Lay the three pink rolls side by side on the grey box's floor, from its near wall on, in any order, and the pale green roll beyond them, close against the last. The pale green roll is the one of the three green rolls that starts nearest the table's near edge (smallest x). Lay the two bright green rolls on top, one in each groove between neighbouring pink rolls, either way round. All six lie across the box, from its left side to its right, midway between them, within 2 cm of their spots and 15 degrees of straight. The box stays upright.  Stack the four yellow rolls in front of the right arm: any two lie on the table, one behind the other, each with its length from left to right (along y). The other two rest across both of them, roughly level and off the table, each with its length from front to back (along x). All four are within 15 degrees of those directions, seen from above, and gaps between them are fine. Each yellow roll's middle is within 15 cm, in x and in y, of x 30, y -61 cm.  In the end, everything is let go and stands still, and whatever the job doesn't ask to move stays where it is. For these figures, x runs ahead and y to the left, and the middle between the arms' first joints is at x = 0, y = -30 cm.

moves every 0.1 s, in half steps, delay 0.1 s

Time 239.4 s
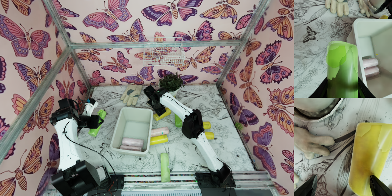C550 R514705392507596527561518422083 L430666346536582545592475471042

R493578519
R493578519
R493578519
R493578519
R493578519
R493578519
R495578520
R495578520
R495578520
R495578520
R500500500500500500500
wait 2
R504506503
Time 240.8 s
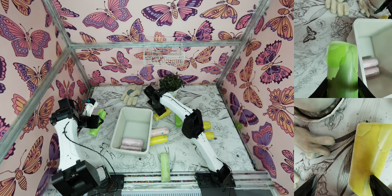C550 R514705392506596528561518423083 L430666346536582545592475471042

R503506505
R508482499498502500500
R513460496496504497500
R540460477491514495500
R571474455481522489500
R582512447476524485500
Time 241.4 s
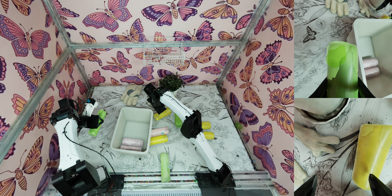C550 R515702392507596527559518422083 L430666346536582545592475471042

R567514465485522492500
R534516491498516500500
R509522505505510505500
R493522519511504508500
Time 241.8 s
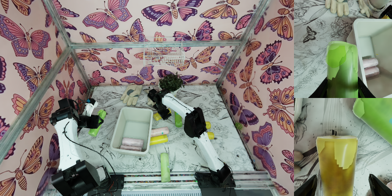C550 R525712384518598512553501415083 L430666346536582545592475471042

R491524521513504510500
R491504519511502508500
R494486517509502507500
R500500500500500500500
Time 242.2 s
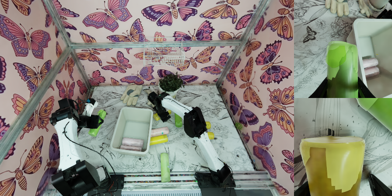C550 R525718385518598513552502415083 L430666346536582545592475471042

R500500500
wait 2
R497494506504500503500
R497488510505502505500
R494482513507502505500
R492476515509502507500
R492476513509502507500
R492478513509502507500
R492478513509502507500
R492478513507502507500
R492478513507502507500
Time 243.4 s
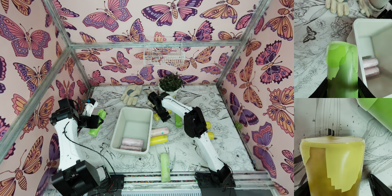C550 R525718385518598514552502415083 L430666346536582545592475471042

R492478513507502507500
R492478511507502505500
R495480509507502505500
R497482504
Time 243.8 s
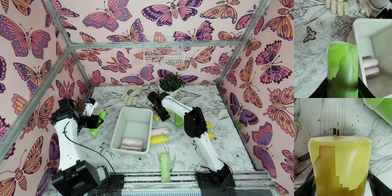C550 R524717386515597516552506415083 L430666346536582545592475471042

R502484498
R505488495
R507494493
R507500493
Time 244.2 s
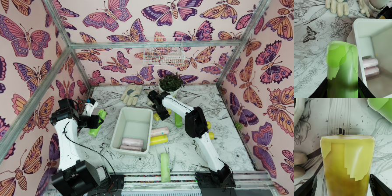C550 R523715387513597519551510415083 L430666346536582545592475471042

R507502493
R507502493
R505502495
R503502496
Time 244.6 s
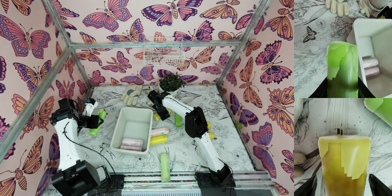C550 R523715387514597518551509415083 L430666346536582545592475471042

hold
hold
hold
R500500502500500500460
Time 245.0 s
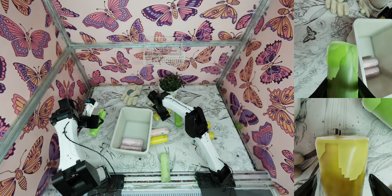C550 R524715386514597518551508414083 L430666346536582545592475471042

R500500502500500500460
R500500502500500500460
R500500502500500500470
R500500502500500500473
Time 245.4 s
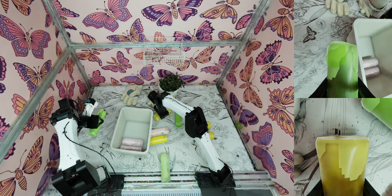C550 R524715386515597517551507414048 L430666346536582545592475471042

R499500504500500500473
R497500504500500500473
R500474500
R500450498
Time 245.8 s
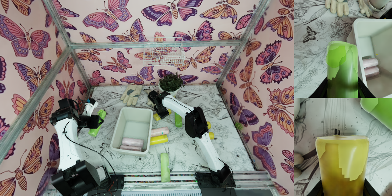C550 R524715386515597517551507414048 L430666346536582545592475471042

R518416488500492500490
R533390480500484500490
R567378465498466500490
R593372456500450500490
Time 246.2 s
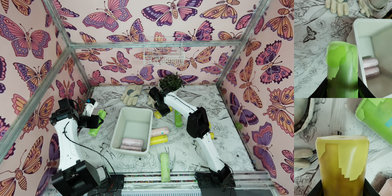C550 R526704385514597518554508416048 L430666346536582545592475471042

R621408444498440498490
R627444445500432500490
R625482447500430500490
R618502454502426502490
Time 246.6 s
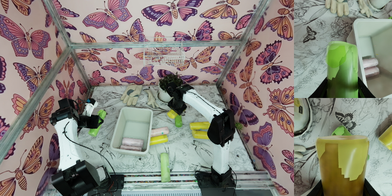C550 R548688374510598518572505431048 L430666346536582545592475471042

R613506459505424505490
R612502463507424507490
R612498463509422507490
R612498463509420507490
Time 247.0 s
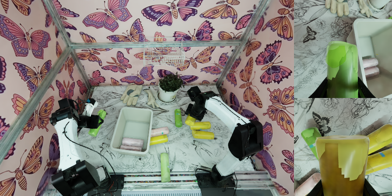C550 R569688365505599516587504450048 L430666346536582545592475471042

R609504459509420505490
R607508458507420505490
R575534470507430505490
R545558482505440505490
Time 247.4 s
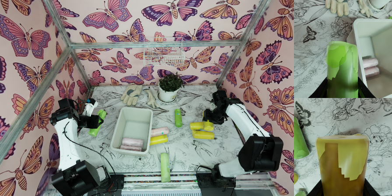C550 R592688356498598518597506476048 L430666346536582545592475471042

R509570495505454505490
R490564511509468505490
R489550523511480506490
R490544525511488506490
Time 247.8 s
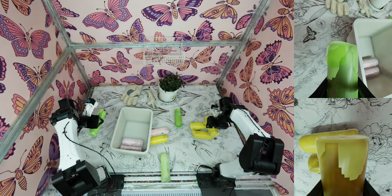C550 R598697351494599515600507497048 L430666346536582545592475471042

R493532523509492505490
R491524519505494505490
R492518517503496506490
R490516513503496506490
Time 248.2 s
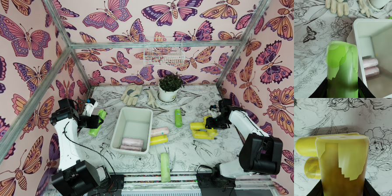C550 R598699352494598518600506499048 L430666346536582545592475471042

R490516513503496506490
R490514511503496506490
R491514509501496506490
R493510505
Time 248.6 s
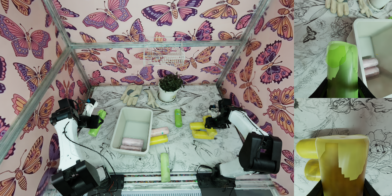C550 R598701353492598519600508500048 L430666346536582545592475471042

R496506501
hold
hold
hold
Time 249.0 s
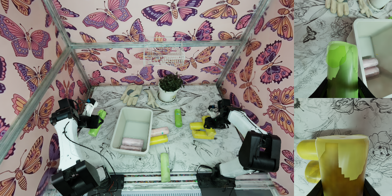C550 R597702354490598519600510502048 L430666346536582545592475471042

hold
hold
R502498500500500498517
R502500500500500498517
R502500500500500498514
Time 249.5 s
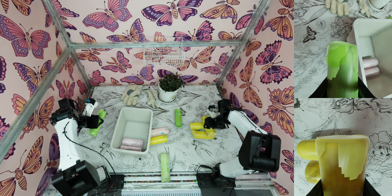C550 R597702354490598519600510502056 L430666346536582545592475471042

hold
R504474499
R506446499
R508396499502494498500
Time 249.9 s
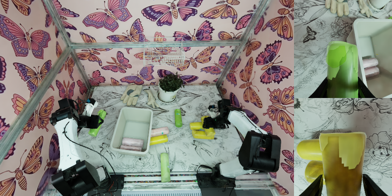C550 R597701354490598519600510502063 L430666346536582545592475471042

R510358501504490499500
R472376484510468501500
R430414464511448506500
R391472444509432511500
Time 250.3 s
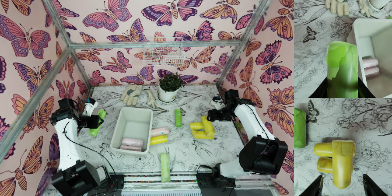C550 R598682357490596527599507509063 L430666346536582545592475471042

R368502445510422514500
R363520453514420516500
R366520463520422517500
R368512476526422518500
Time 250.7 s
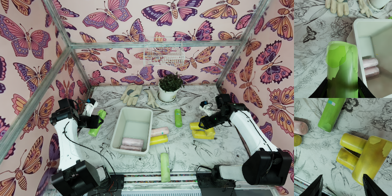C550 R579683348476594523588512545063 L430666346536582545592475471042

R368508480528422518500
R367508482530422518500
R366508479529424520500
R366508477529424520500
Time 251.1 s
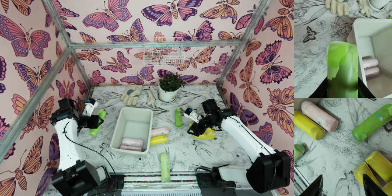C550 R560687343460590519562511578063 L430666346536582545592475471042

R366506477529424522500
R366510477527424522500
R366518475526424520500
R366518473526424520500
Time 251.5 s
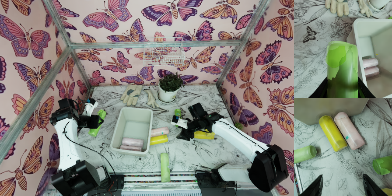C550 R540689338447584511527504596063 L430666346536582545592475471042

R368516474526424520500
R388508478522436519500
R405498487520448519500
R436484497516466516500
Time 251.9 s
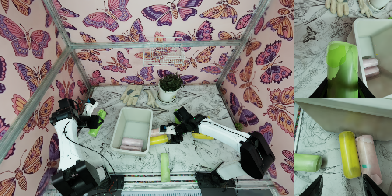C550 R523695333441581497491497600063 L430666346536582545592475471042

R459480502510480514500
R475482503507488511500
R480486499503492508500
R482490499501494506500
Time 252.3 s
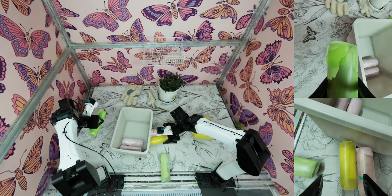C550 R518694333438578496482491598063 L430666346536582545592475471042

R484490498499496506500
R486492498
R490494497
R494496499
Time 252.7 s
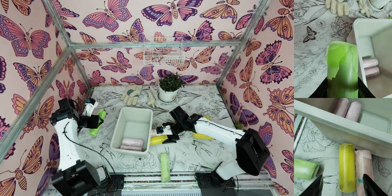C550 R517693333436577495480490597063 L430666346536582545592475471042

hold
hold
hold
hold
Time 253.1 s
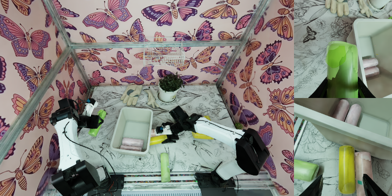C550 R516693333436576495480490597063 L430666346536582545592475471042

R499528504
R497554510
R496578512
R501594510498502498500
R503580506
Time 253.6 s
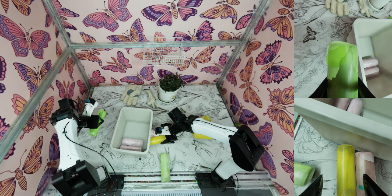C550 R515700335436577494480491597063 L430666346536582545592475471042

R503562505
R504544499506502503500
R507536493
R507540495
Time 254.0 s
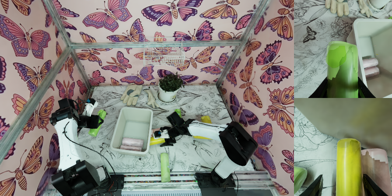C550 R515709335436576494480490597063 L430666346536582545592475471042

R509548495
R509544493
R512536489495502495500
R511520491
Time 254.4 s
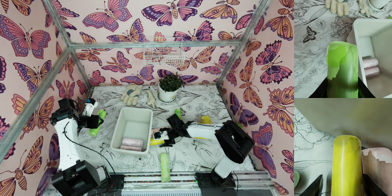C550 R514714335435576495480489597063 L430666346536582545592475471042

R511514493
R511514491
R511514491
R511512491
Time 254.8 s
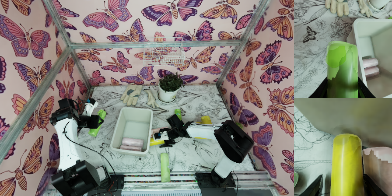C550 R515714335435576495480489597063 L430666346536582545592475471042

R509508495
R506506497
R504502501
hold
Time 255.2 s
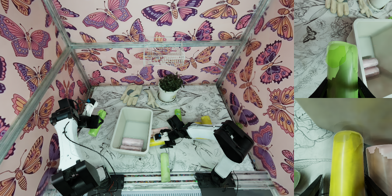C550 R515715334435576495480490597063 L430666346536582545592475471042

hold
R502502500500502498460
R502502500500500498460
R502502500500500498474
R504502501500500498477
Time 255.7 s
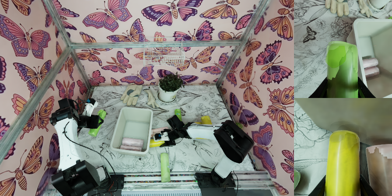C550 R515715334435576495480490598044 L430666346536582545592475471042

R502502500500500498478
R502502500500500498478
R502502500500500498479
R511478493
R518454486
R537418481502510498490
R550388477504518503490
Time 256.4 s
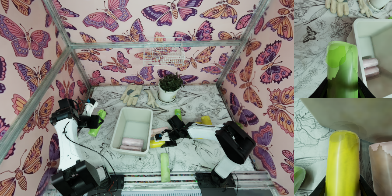C550 R517714332437578494481492598043 L430666346536582545592475471042

R555380494503538505490
R557392508499558504490
R562422519496572501490
R567442526492578501490
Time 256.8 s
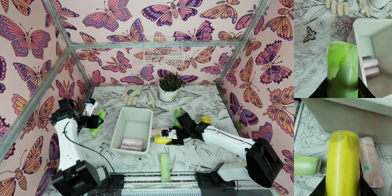C550 R525696331436577508498488599043 L430666346536582545592475471042

R576458535494582503490
R581464544497584506490
R586474546499586506490
R590478551503584506490
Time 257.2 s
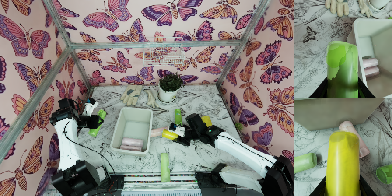C550 R538691334445578529536491593042 L430666346536582545592475471042

R594480553505584507490
R595480556507584507490
R595480556507584507490
R595478556509584507490
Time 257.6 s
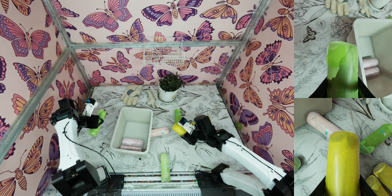C550 R553691339462580547570492571042 L430666346536582545592475471042

R596478554511584508490
R598476552511582508490
R596478552513580506490
R596482552513580506490
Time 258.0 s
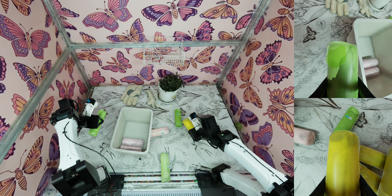C550 R567692345483580557592493538042 L430666346536582545592475471042

R575504545514564504490
R557526540516550504490
R532532535518532504490
R517526535520520505490
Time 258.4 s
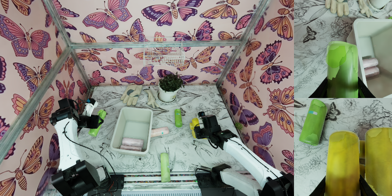C550 R579698347501582557599492509042 L430666346536582545592475471042

R504504541523512505490
R502496543526508504490
R502496531520506503490
R503496521514506502490
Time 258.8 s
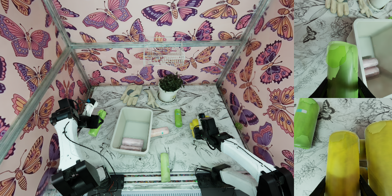C550 R579703349504580560600492504042 L430666346536582545592475471042

R504496515510504501490
R505496511506504501490
R503496508506504501490
R503496508506504501490
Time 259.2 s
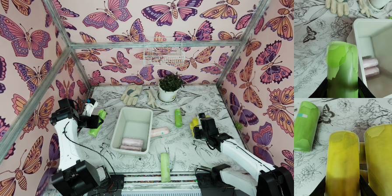C550 R579702350504578563600493503042 L430666346536582545592475471042

R503496508506504501490
R503496506
R503498505
R502498502
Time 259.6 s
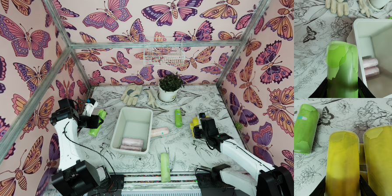C550 R580702351504577564600493502042 L430666346536582545592475471042

hold
hold
hold
R502500500500500500517
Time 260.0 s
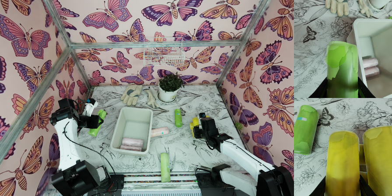C550 R580702351504576564600493501042 L430666346536582545592475471042

R502500500500500500517
R502500500500500500514
R497496504
R495470503
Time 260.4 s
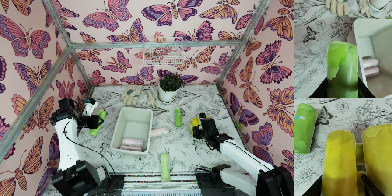C550 R580703351505577564600493501058 L430666346536582545592475471042

R494444503
R493396505502492500500
R491358507504486501500
R467376502502462502500
